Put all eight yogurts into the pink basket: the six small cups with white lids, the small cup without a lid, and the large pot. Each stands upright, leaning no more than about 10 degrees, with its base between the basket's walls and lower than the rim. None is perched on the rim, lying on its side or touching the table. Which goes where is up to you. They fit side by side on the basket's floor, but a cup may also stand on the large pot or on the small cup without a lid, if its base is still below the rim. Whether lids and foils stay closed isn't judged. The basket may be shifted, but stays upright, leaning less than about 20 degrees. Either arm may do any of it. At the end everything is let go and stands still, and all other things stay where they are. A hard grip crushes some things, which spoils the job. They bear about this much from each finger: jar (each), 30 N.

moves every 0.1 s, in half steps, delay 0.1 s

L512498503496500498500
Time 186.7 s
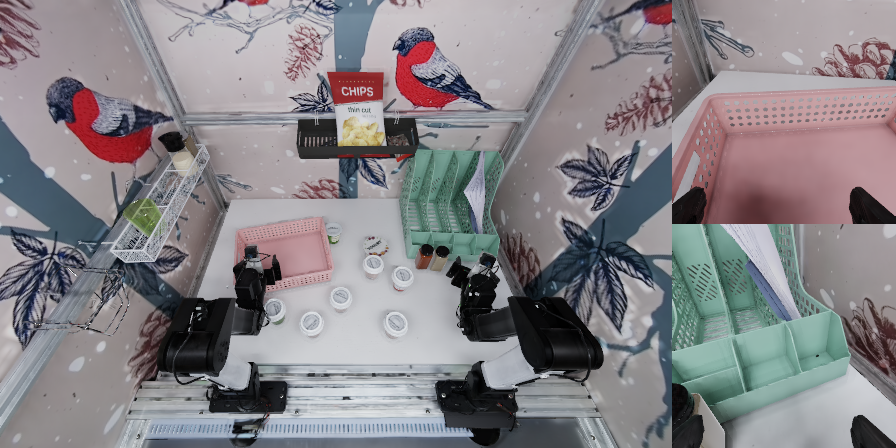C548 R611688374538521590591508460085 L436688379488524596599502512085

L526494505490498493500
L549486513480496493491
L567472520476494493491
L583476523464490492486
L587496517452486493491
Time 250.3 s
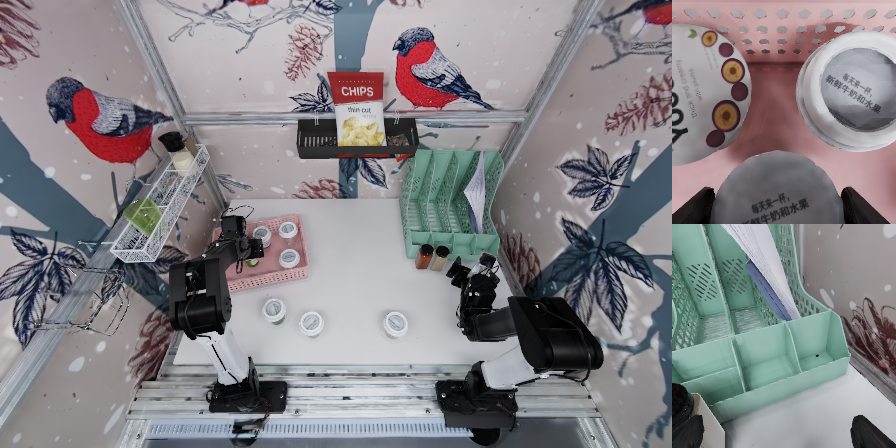C548 R611688374538521590591508460085 L419702395489583555598500519079

L498516494
L499490490
L499466490494500500500
L507418476494502500500
L516372467496504500500
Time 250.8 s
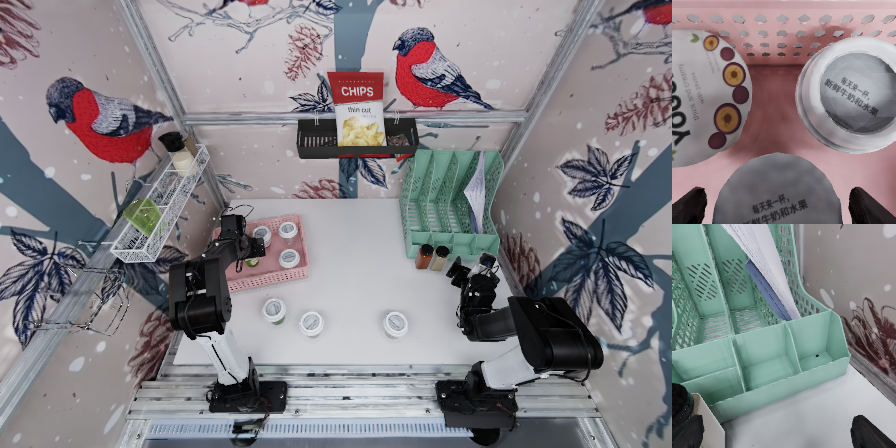C548 R611688374538521590591508460085 L419700395489583554598500519085

L563382441494518500500
L605420420488532499500
L644484398476544499500
L657526389468548498500
L651540386468546500500
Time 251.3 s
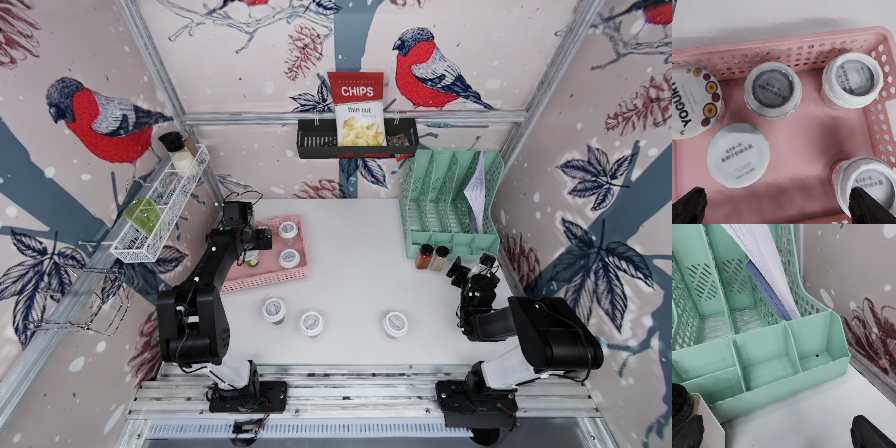C548 R611688374538521590591508460085 L435679387497582557600501504085

L644532390472546500500
L642520396478544503500
L638514398480544505500
L636516397480542507500
L630520399477540509500
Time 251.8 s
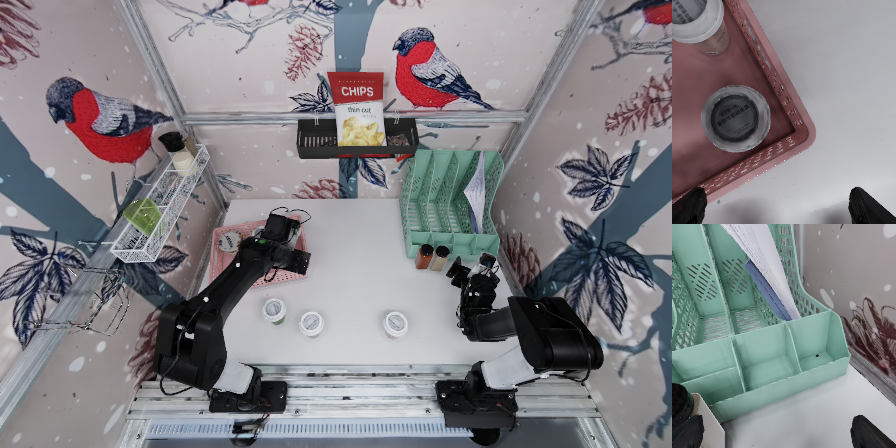C548 R611688374538521590591508460085 L469682370515588545595500468085

L624520401479536511500
L622518405481536511500
L623516413483534513500
L625516419483534515500
L625518419483534517500
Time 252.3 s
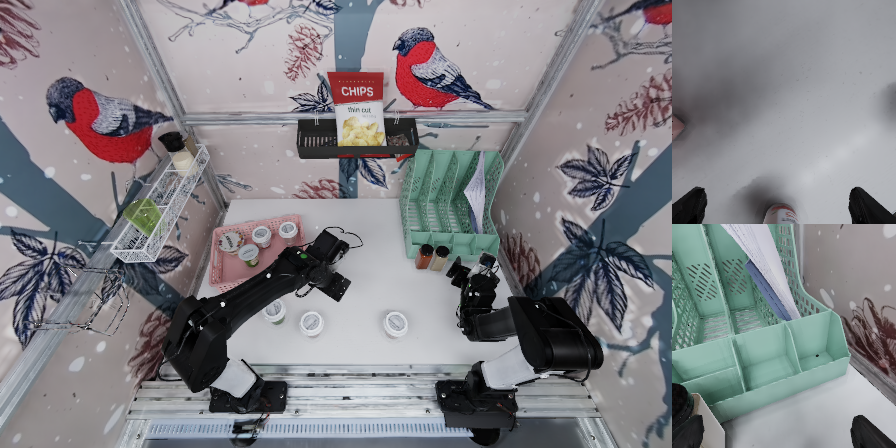C548 R611688374538521590591508460085 L499683351525592530579499439085

L623516419485536517500
L619518419487536519500
L617518418489536521500
L616530426489534521500
L614544434491532522500
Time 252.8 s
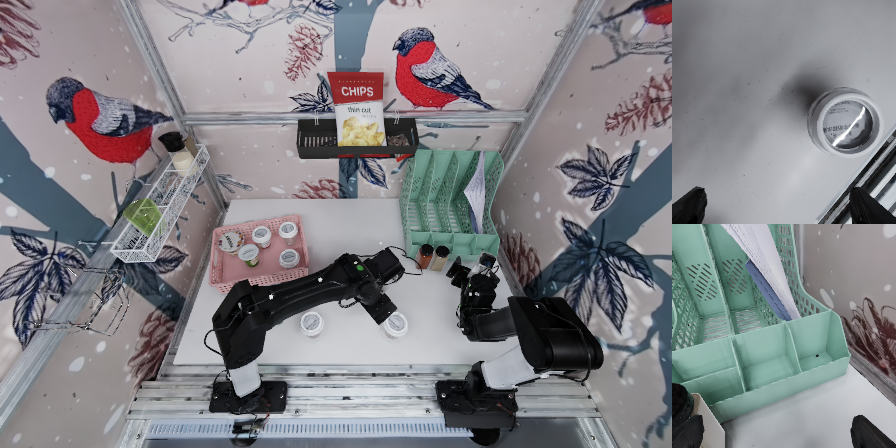C548 R611688374538521590591508460085 L531684336527595517557498418085

L562542457491520520500
L513532477493510518500
L479518489495502516500
L478508499497500512500
L482506499497500510500
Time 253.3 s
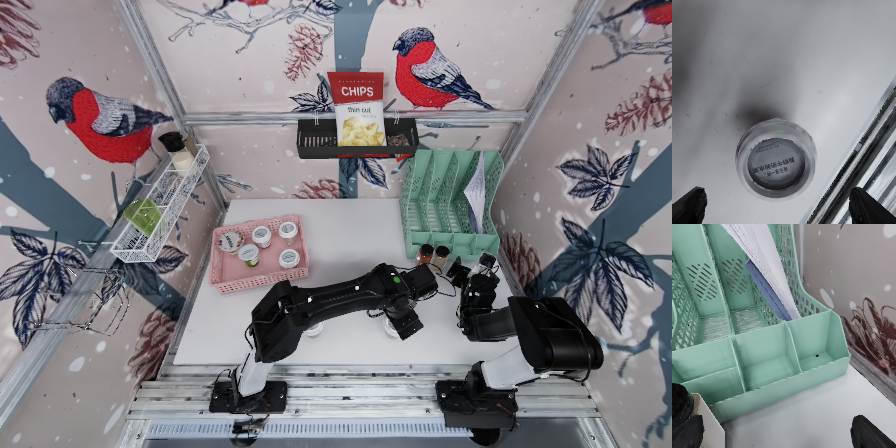C548 R611688374538521590591508460085 L544689329524596511547499412085

L484506501498500508500
L486506501498500508500
L490508501500500506500
L494506500
L498508500
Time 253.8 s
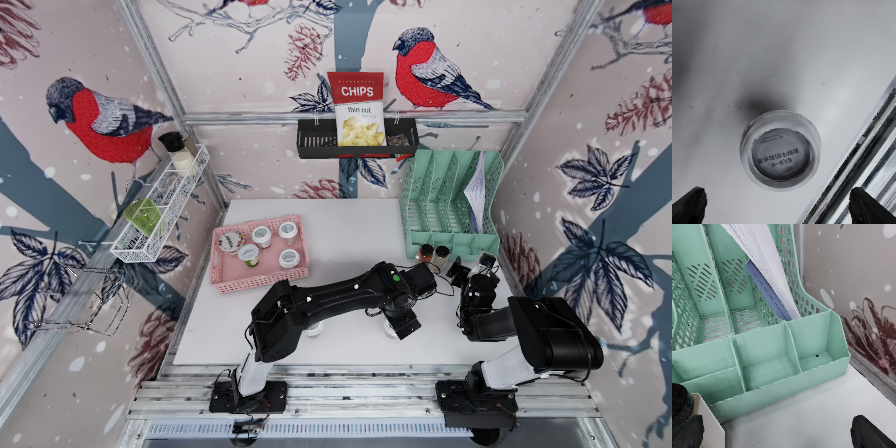C548 R611688374538521590591508460085 L542688329521597511547499412085

L498508500
L500506500
L500504500
hold
hold
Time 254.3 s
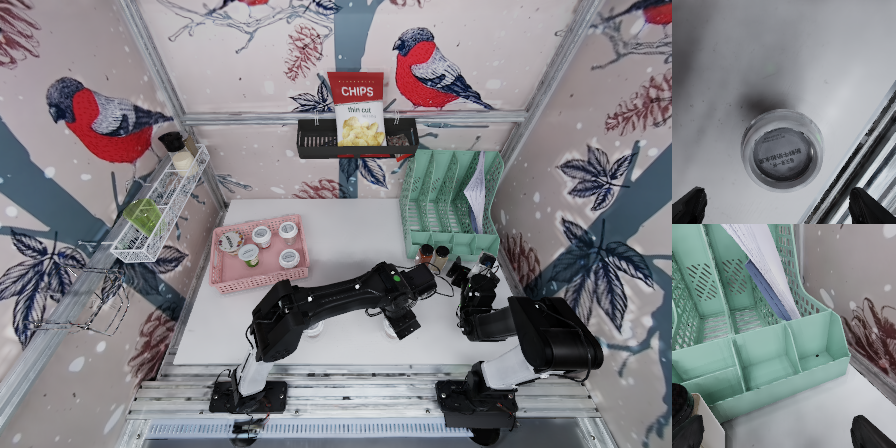C548 R611688374538521590591508460085 L542689329520597511547500412085

hold
L506518500
L514534503
L516552503
L512564505
L510560505
L512548505
L514532505
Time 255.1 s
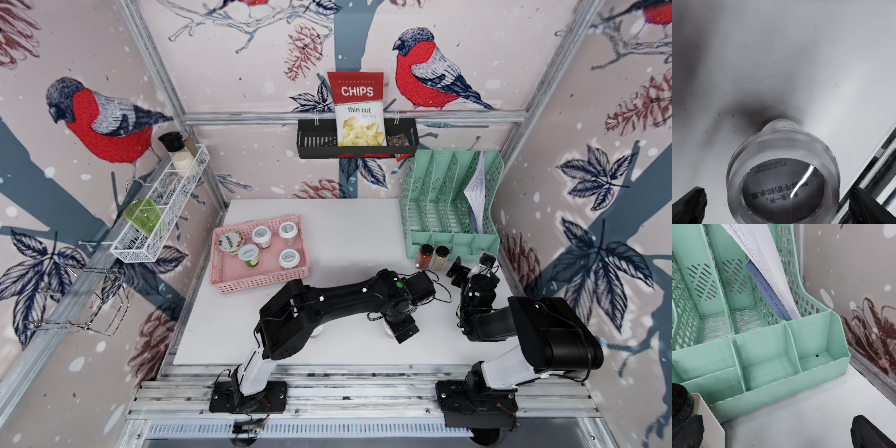C548 R611688374538521590591508460085 L543699329518598510547500412085

L512524505
L508514502
L504510500
L502508500500500500495
L500508500498500500495
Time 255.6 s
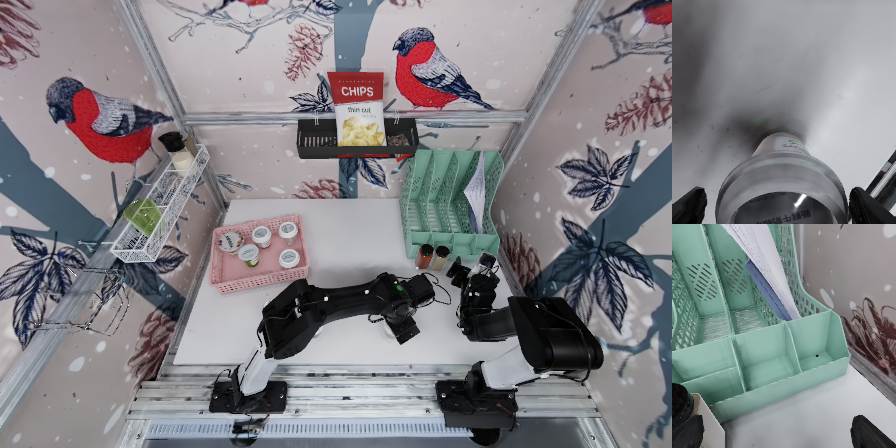C548 R611688374538521590591508460085 L545702330520597511547500412084

L498508500498500500494
L500506498498500500494
L500504498498500500494
L498502498498500500494
L498478498498500500494
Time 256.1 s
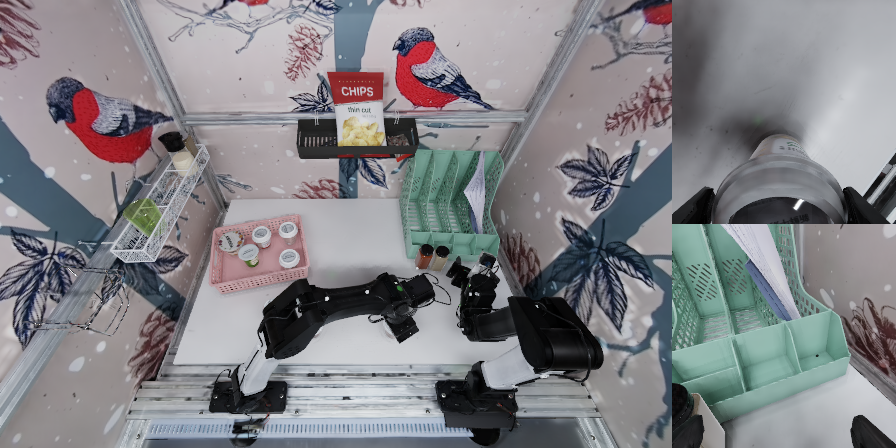C548 R611688374538521590591508460085 L545703330520597511547500412073

L498454498500500500494
L496406500500498500495
L500358504500498498495
L481332519502490494507
L450330529500482498500
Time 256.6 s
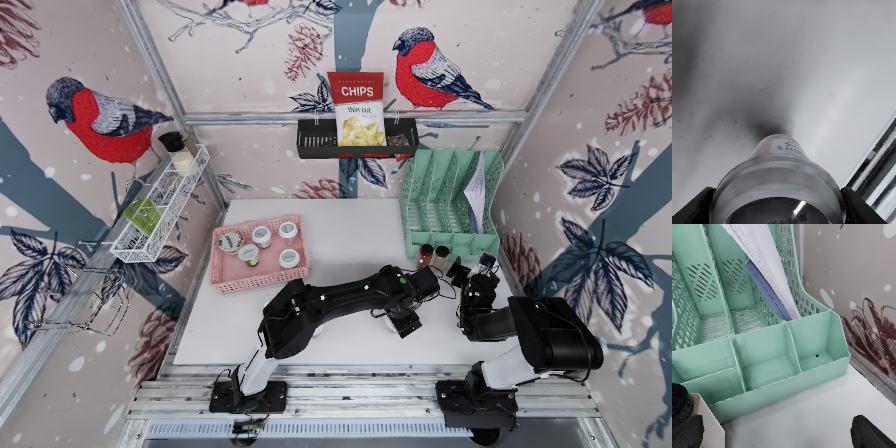C548 R611688374538521590591508460085 L546692331520597511547500412072

L397372550498468504500
L364392566498456504500
L348424576500448500500
L347446580502444498500
L353464578502444498500
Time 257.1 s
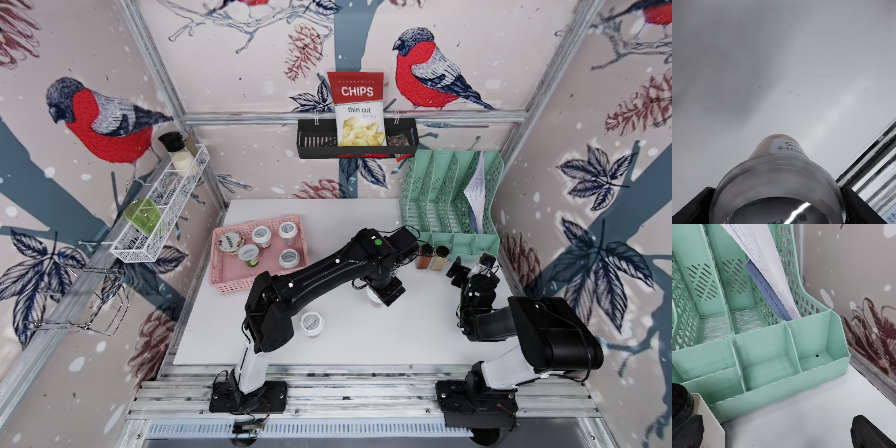C548 R611688374538521590591508460085 L528675344516598513565500424072

L363472582504444496500
L367472585506444496500
L369470587510446495500
L373466589512446493500
L373466589512446495500
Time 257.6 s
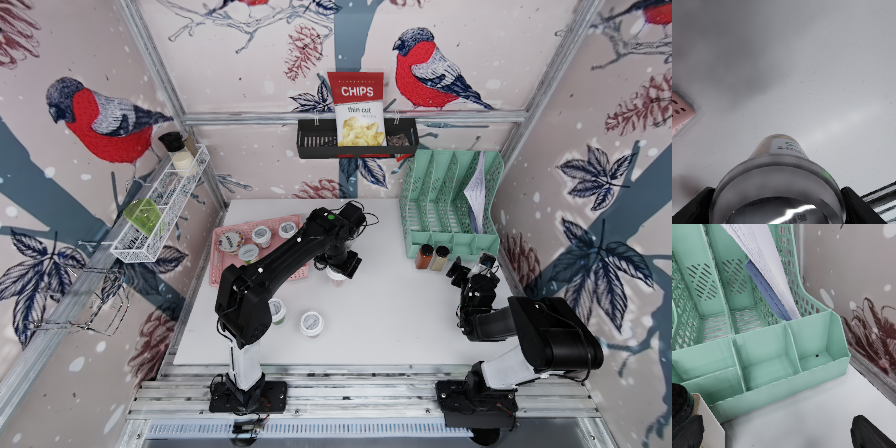C548 R611688374538521590591508460085 L499676362508599515588500453072

L373468589512446495500
L373470589512446497500
L375470593512446497500
L376476597510446499500
L374484595508446500500
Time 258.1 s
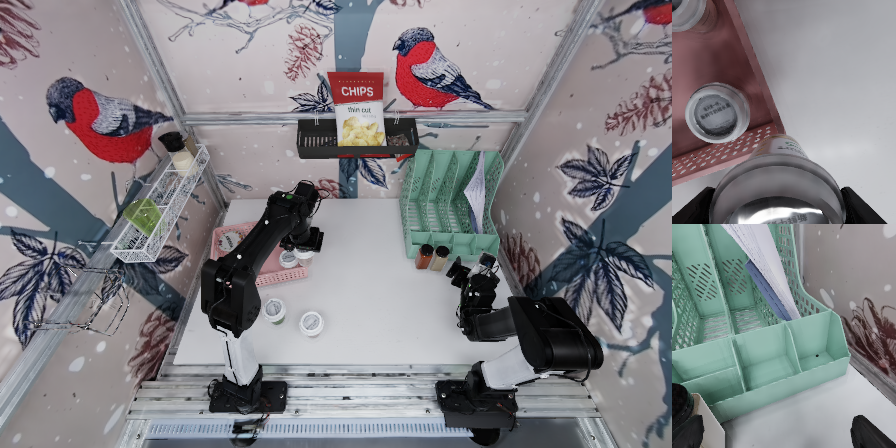C548 R611688374538521590591508460085 L472675380502598520599500488072

L371488591504446500500
L371486587504446500500
L371484583504446502500
L415482549502462502500
L459482516500478502500
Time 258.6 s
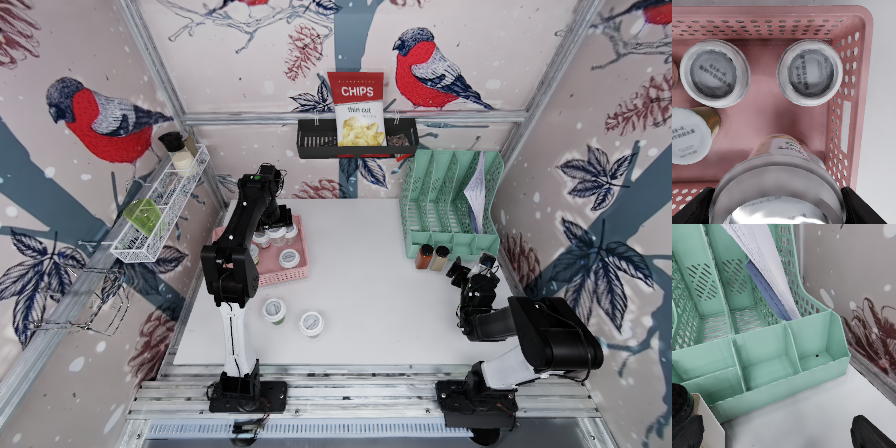C548 R611688374538521590591508460085 L446676400495597522597500522072

L491482489498490502500
L507478488
L506476494
L502476500506498500500
L498482500506498500500
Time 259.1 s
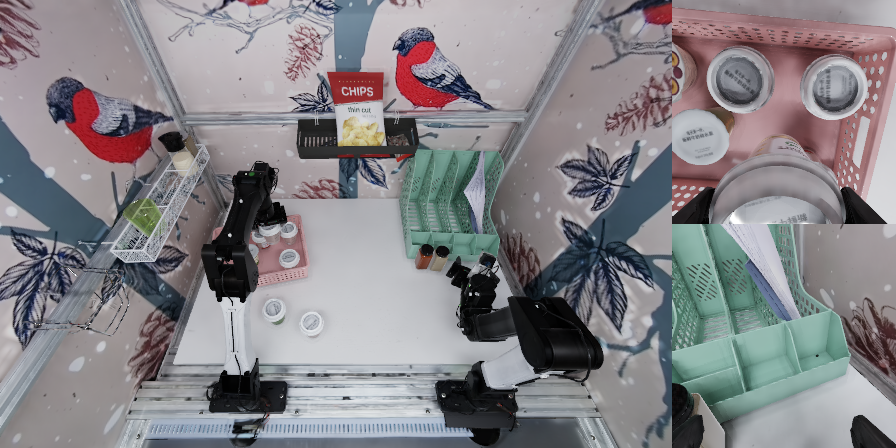C548 R611688374538521590591508460085 L442676400493598519596501528072

L496484500
L496484500
L496484500
L498486500
L500488500
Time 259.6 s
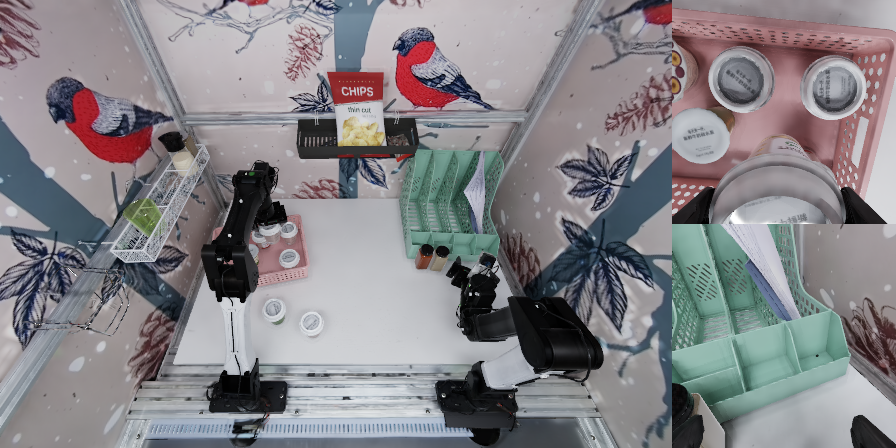C548 R611688374538521590591508460085 L442675400493598520596501529072

L500494502
hold
L500508500
L500508500
L500508500
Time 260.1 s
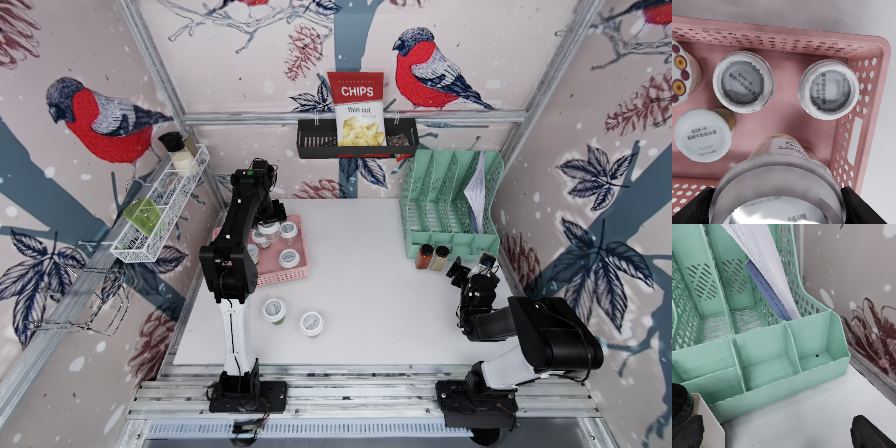C548 R611688374538521590591508460085 L442673400493597522596500529072

L500506500
L500504500
L500504500
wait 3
L502520500
L504536500
L508564498
L508570502
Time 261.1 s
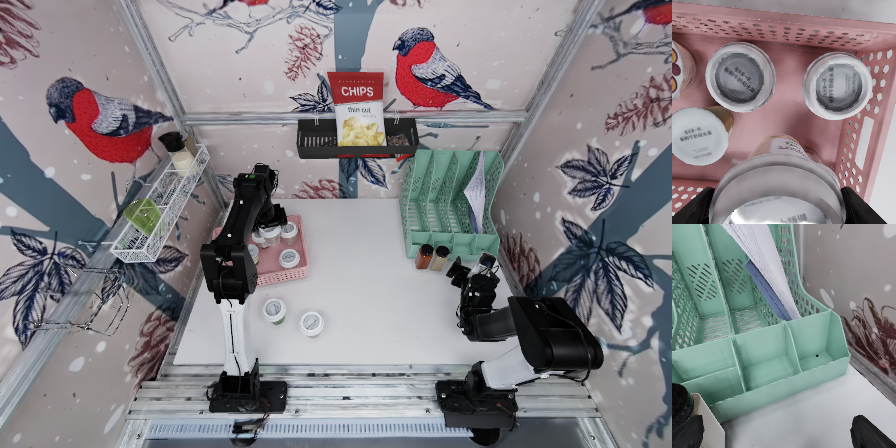C548 R611688374538521590591508460085 L442679399493598518596501529072

L510570509510498501500
L511566519514498501500
L509556527516498499500
L505550526516498499500
L503536524516498499500
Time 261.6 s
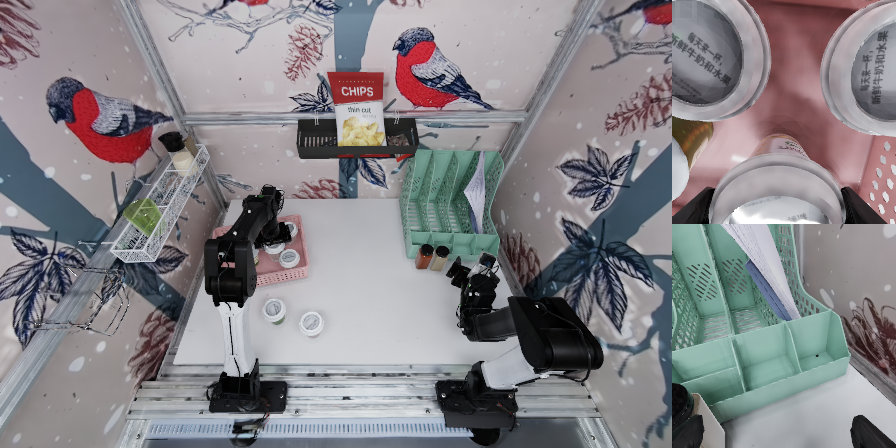C548 R611688374538521590591508460085 L443698397493599516596503528072

L503532520512498499500
L503524514508498498500
L502530506
L504526500500498498514
L504522496496498498514
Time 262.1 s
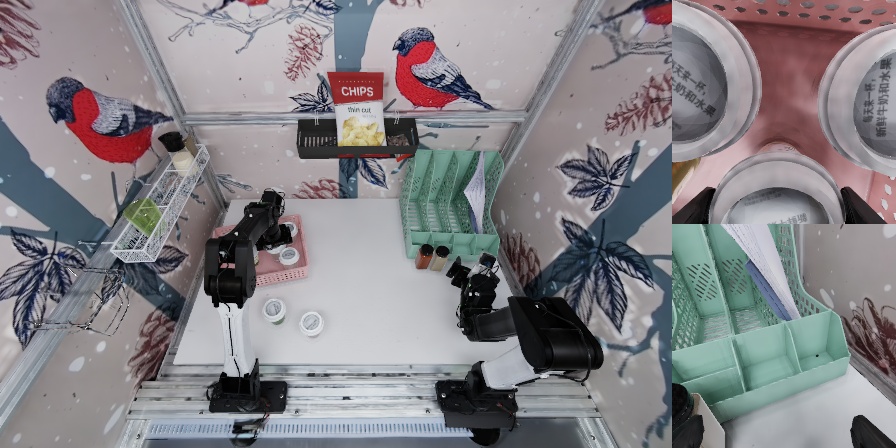C548 R611688374538521590591508460085 L443702400492597523596501529074

L504518494496498498509
L504510496
L504486500
L504462502
L504416494
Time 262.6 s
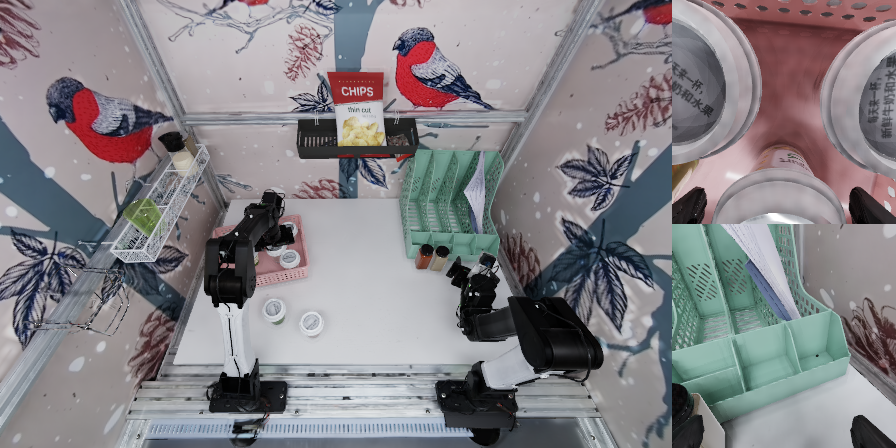C548 R611688374538521590591508460085 L443701400492597523596501529085

L505382484
L510406424492508498500
L515432373492518500500
L520470329490526499500
L526492329492532498500
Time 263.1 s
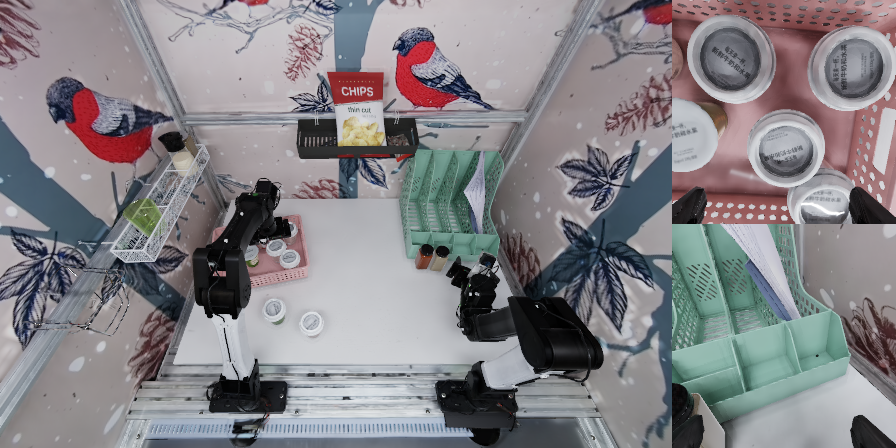C548 R611688374538521590591508460085 L443685390492597524597501526085

L527508345496536498500
L528514357500536496500
L530514359502536496500
L528512357502536496500
L530522365500536496500
